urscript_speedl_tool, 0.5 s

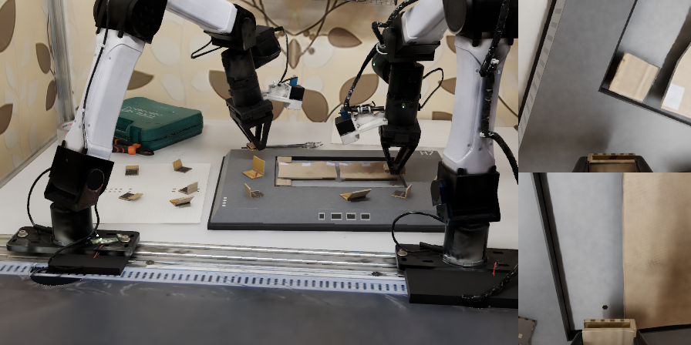R 249 465 1223, -4 100 8, 8 -8 99, 26. L -4 459 1338, 21 97 9, 36 1 -93, 28. Camera 534, 0 37 93, 100 0 0

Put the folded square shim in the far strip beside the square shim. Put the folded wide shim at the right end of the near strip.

speedl(in_tool([-0.001, 0.001, 0.005, 0.00, -0.01, 0.01]), a=5) # right
rq_move(191) # right
speedl(in_tool([0.113, 0.019, 0.027, -0.06, 0.07, 0.42]), a=5) # left
rq_move(186) # left
